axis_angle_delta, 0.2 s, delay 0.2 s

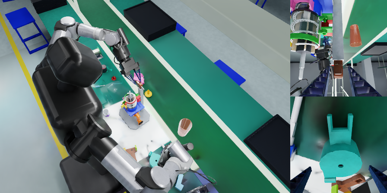R 248 -346 62, -14 22 -97, -85 -52 0, 103. L 363 58 317, 6 -71 -70, 100 8 0, 35. Camera 26 -536 1228, 29 45 -84, 83 -55 0

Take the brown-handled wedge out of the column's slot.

right position: 0.0 0.0 0.0; gripper: 10.3
left position: -0.1 -0.2 -0.2; gripper: 0.0
